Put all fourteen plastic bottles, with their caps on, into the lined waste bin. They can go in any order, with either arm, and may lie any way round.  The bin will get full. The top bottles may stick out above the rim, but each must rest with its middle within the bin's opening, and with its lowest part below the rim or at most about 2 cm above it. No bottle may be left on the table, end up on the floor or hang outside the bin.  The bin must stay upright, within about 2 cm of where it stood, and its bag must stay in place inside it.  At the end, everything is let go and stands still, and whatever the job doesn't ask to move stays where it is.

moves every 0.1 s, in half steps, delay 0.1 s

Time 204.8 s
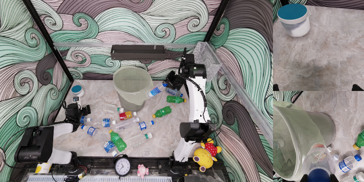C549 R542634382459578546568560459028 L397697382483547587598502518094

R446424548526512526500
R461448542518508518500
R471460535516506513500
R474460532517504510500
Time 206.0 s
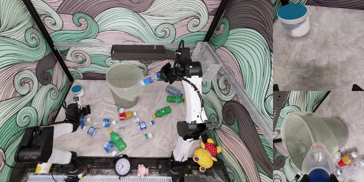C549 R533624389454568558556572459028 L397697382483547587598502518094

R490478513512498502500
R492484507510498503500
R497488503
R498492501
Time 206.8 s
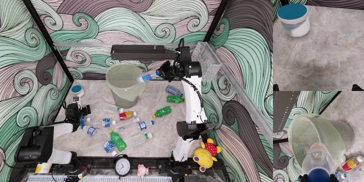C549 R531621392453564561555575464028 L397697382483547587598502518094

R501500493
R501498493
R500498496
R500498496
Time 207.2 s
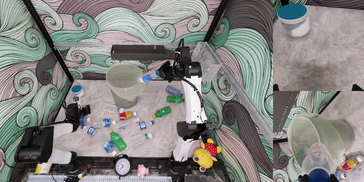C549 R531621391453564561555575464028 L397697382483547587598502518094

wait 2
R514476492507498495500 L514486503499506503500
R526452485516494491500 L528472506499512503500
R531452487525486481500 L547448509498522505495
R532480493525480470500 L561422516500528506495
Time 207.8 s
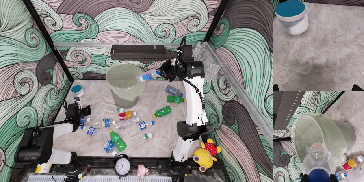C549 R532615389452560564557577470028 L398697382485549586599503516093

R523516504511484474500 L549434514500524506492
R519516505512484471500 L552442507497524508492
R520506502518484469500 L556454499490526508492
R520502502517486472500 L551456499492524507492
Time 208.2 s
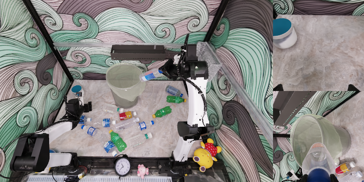C549 R534614388453560565568571483028 L407686384495549587600505503081

R523498504519486468500 L554438500495526509492
R525492507522486465500 L558436498495528509492
R525492507521488468500 L555442497495526509495
R526492506522488465500 L557436496495528509500
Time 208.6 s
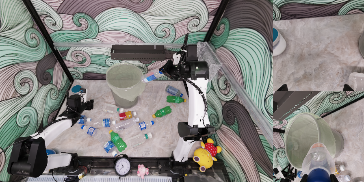C549 R535614388455560566578563495028 L415677386504550587599508490070

R526494506522486463500 L559436491495530509500
R525494507519488468500 L551444492495526509500
R525494509521488466500 L555438491497528508500
R525492509522486463500 L556436488495528509500
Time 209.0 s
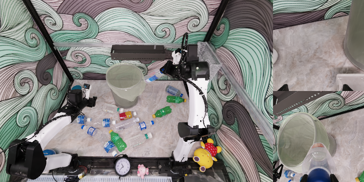C549 R536614388458561567585553505028 L422670386512552585597510480070

R523492508519490468500 L549444488496526506500
R523490508521488466500 L555440491497526508500
R523488508522486465500 L557446487493528509500
R521490509519488468500 L552454490494526507500
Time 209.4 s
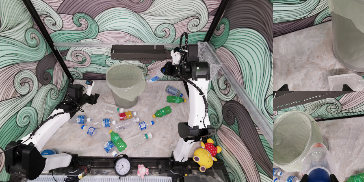C549 R538613388461561569590540516028 L429660385521553582594513468070

R521488509521488466500 L555452491494528507500
R523486510523486462500 L556456488492528507500
R522484511521488468500 L556460490493528509500
R521482509522486465500 L560452488495530509500
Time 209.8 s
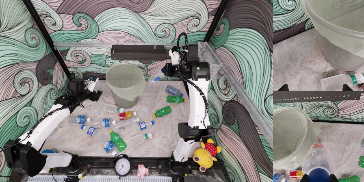C549 R539613388464562570593526526028 L438651385529554579589514457070

R520482511523486462500 L561450486493530509500
R520484511522488465500 L556458488492528507500
R520484511522486465500 L560456488494530507500
R521482513523484462500 L564460487492532507500
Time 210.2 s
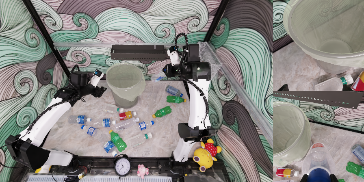C549 R541612388467561572593508536028 L447641385538556573582517445070

R519486514521486466500 L558466489494528507500
R519486516522484463500 L560470488494530507500
R521482515524484458500 L557478487491528506500
R522480517526480453500 L566484492490530506500
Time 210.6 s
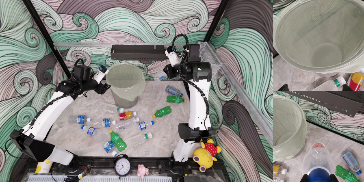C549 R542612388469561573590493544028 L455635385545558568574517436070

R524478516529480449500 L571490493489532505500
R524476516529478449500 L572506492485532506500
R522478517528478447500 L572516492483532505500
R522478517526478448500 L572526490482532503500
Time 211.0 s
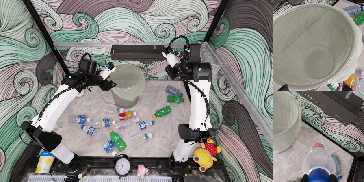C549 R543610389473559576578467553028 L467633386554562558564515424070

R522480517526478448500 L569532489479532502500
R521478515525480451500 L562536488479528502500
R521478515523482456500 L556530488483526500500
R521480513521486461500 L548528485486522502500
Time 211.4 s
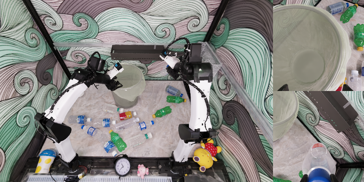C549 R545608389476557579561446557028 L476638387559567545554509416070

R519486514515492472500 L533518485489518500500
R519484514514494475500 L529512486491516499500
R518486512512496478500 L525512488491514499500
R518486512511498480500 L526512489493514499500
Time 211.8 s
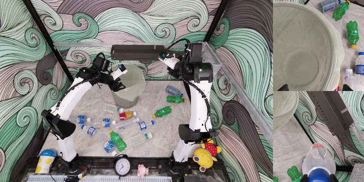C549 R545607390477555580552437558028 L479640386561569539550505413070

R517492515510498481500 L528516489491514499500
R517492515510498483500 L528516489491512499500
R517490515510498483500 L529514491493512499500
R517490515509498485500 L524514490494512500500
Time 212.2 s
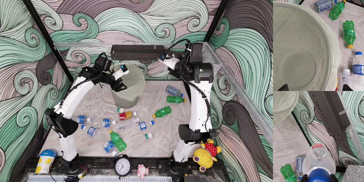C549 R546607390479555581545432558028 L482642386563570535547503412070

R516492513508500488500 L520510490496510500500
R515490511508502493500 L514506492496508500500
R515492511507504495500 L511504491497508499500
R515492511505504496500 L512502493497508499500
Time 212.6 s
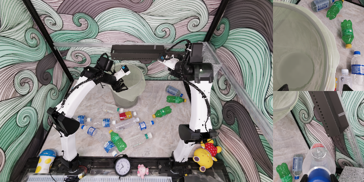C549 R546606390479554581540429558028 L483643386563570533545501411070

R515494511505506496500 L512504493497506499500
R513494512506504498500 L512504493497506499500
R508498510 L510506494497506499500
R505502507 L507504495
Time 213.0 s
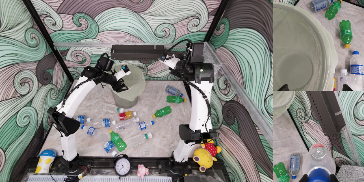C549 R547605391481553583540427556028 L484643385564570532544501410070

hold
hold
hold
hold
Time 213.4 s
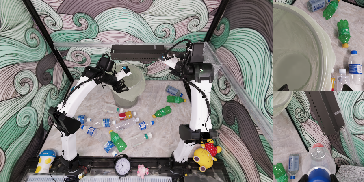C549 R548606392481552583540427555028 L485643385565570530542500409070

hold
hold
hold
hold
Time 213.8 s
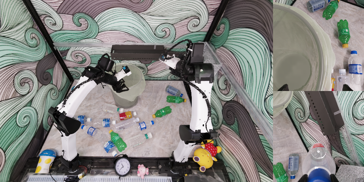C549 R548605391481552583540427555028 L485643385565570530542500409070

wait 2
L513512505
L523524510
L531532513
L532540515
L525542518
L518538518499494503500
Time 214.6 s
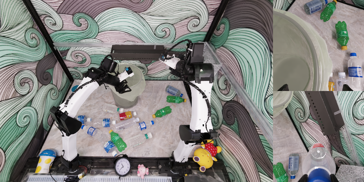C549 R548605391481552583540427555028 L489645385566569529539501408070

L514530518499492503500
L512528519499492503500
L511530517499492503500
L509528516499492503500
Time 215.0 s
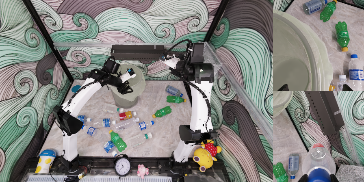C549 R548605391481552583540427555028 L492648386566569529539501408070

L506526515499492503495
L506524515499492503495
L503522514499494503492
L501524513497494503492
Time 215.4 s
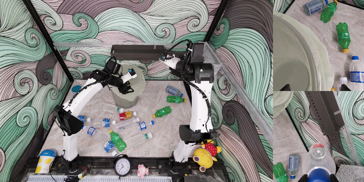C549 R548605391481552583540427555028 L493649386566569530540501408063

L500524511497494503492
L497522510497494503492
L497520510497494503492
L497516508497494503492
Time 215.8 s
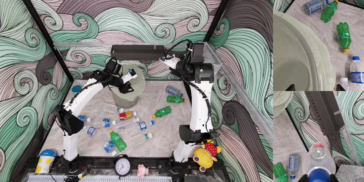C549 R548605391481552583540427555028 L493650387566569529540501408053

L499510507498496501492
L500506504498496501492
L501502502500498500492
L500500500500500500492
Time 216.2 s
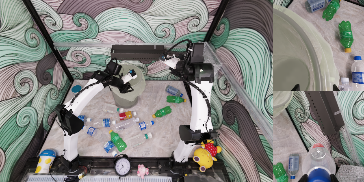C549 R548605391481552583540427555028 L493652388564570530542500409041

L500500500500500500492
L499500498500500500492
L499500498500502500492
L499500498500502500492
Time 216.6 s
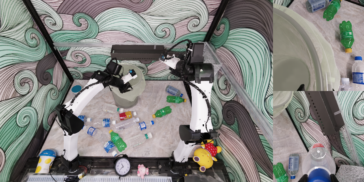C549 R548605391481552583540427555028 L493652388564570530543500410029

L499496498500502500492
L499496498500500500492
L501496497500500500492
L499496498500500500492
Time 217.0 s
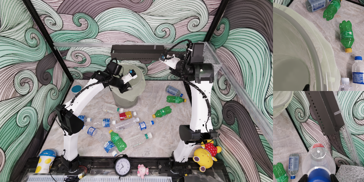C549 R548605391481552583540427555028 L493652388564570530543500410016

L501498497500502500493
L499498498500500500494
L499498498500500500495
L499498498500500500495
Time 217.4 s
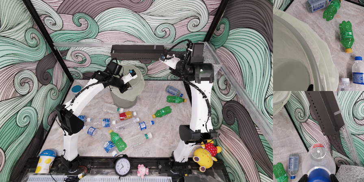C549 R548605391481552583540427555028 L493652388564570531542501409009

L499498498500500500495
L505498496500500500506
L510498492
L521498487
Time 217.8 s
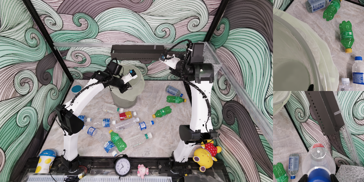C549 R548605391481552583540427555028 L493652388564570531542501409008

L529498482
L540498475
L547496472
L548496474
